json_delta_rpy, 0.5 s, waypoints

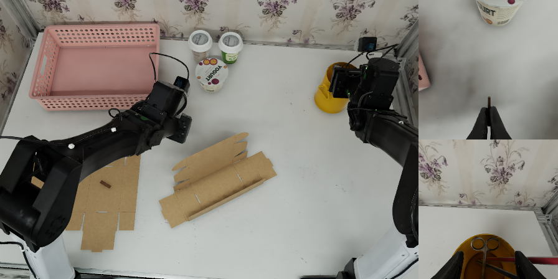R 519 -360 140, 90 -9 -43, -8 -100 5, 56. L 417 72 53, 54 -24 -81, -40 -92 1, 1. Camera -24 -2 842, 44 0 -90, -1 -100 0

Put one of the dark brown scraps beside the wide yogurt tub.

{"right": {"position": {"x": -84.1, "y": 44.6, "z": 36.4}, "rotation": {"roll": -1.2, "pitch": 0.5, "yaw": 20.8}, "grip": 0.51}, "left": {"position": {"x": 64.8, "y": -83.6, "z": -18.5}, "rotation": {"roll": 1.2, "pitch": 1.3, "yaw": -0.2}, "grip": 0.00}}
